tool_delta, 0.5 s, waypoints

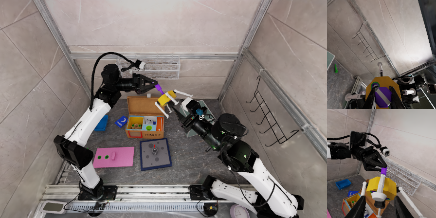R 61 375 334, -64 -8 76, 74 -32 59, 41. L -38 395 482, 100 -4 0, -4 -87 -48, 19. Camera 905, 1 76 65, 100 -1 0

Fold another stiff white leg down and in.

R508498514502501502495 L500500500500500500481
